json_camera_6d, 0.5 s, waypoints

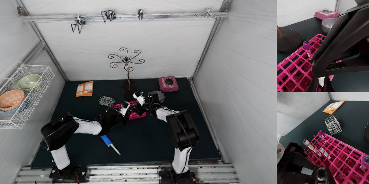R -46 108 899, -89 6 45, 41 -33 85, 14. L -59 141 918, 62 -28 74, 75 50 -44, 11. Camera 876, -1 -64 -77
{"right": {"position": [-0.046, 0.108, 0.899], "rotation": [-0.199, -0.942, -0.271, 0.406, -0.331, 0.852], "gripper": 0.014}, "left": {"position": [-0.059, 0.141, 0.918], "rotation": [0.242, -0.824, -0.513, 0.747, 0.495, -0.443], "gripper": 0.011}}

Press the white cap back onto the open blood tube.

{"right": {"position": [-0.048, 0.137, 0.886], "rotation": [-0.287, -0.899, -0.331, 0.352, -0.420, 0.836], "gripper": 0.000}, "left": {"position": [-0.057, 0.141, 0.917], "rotation": [0.243, -0.822, -0.515, 0.746, 0.497, -0.442], "gripper": 0.000}}
